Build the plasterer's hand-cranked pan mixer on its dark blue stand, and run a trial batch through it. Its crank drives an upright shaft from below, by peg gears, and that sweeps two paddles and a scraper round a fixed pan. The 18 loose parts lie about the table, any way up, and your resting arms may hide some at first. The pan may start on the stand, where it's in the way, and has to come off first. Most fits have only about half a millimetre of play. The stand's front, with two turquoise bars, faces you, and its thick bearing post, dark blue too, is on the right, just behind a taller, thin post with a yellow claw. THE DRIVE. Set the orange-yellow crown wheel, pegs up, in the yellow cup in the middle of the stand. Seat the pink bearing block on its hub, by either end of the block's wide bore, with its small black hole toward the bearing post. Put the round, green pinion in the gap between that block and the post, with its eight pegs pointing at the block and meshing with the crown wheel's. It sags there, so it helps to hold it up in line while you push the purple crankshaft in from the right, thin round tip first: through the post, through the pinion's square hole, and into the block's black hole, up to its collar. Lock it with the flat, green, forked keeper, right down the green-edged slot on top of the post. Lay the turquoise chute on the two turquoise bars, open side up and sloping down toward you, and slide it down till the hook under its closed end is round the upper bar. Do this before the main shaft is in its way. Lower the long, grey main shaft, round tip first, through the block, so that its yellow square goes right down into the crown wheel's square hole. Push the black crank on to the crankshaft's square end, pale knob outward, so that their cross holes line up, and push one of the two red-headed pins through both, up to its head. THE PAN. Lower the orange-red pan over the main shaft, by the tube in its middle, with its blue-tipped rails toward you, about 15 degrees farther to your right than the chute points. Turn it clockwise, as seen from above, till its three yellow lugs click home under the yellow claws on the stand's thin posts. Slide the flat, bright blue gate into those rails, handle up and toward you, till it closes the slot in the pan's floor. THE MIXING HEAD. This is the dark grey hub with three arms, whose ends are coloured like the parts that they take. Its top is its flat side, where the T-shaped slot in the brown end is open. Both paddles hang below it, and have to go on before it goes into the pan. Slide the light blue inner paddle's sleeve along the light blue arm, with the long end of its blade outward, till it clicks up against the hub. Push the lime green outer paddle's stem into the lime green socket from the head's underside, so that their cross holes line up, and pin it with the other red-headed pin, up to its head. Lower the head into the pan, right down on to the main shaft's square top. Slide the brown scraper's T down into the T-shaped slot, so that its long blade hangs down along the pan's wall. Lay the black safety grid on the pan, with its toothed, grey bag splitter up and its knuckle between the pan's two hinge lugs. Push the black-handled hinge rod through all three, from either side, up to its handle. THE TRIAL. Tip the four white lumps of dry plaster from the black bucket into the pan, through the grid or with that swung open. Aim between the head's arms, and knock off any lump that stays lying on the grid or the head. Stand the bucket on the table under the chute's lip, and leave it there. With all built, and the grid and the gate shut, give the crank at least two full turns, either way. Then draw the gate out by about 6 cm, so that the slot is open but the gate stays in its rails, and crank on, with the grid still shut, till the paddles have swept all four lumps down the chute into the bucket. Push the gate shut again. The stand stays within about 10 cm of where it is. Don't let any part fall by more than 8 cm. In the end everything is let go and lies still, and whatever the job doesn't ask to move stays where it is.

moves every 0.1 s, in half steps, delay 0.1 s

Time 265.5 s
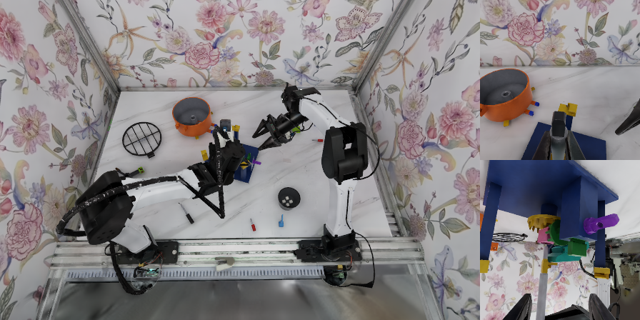C560 R517691381423558476534506406049 L492675380504526596600501496013

L500514500
L500514502
L502514502
L500512502
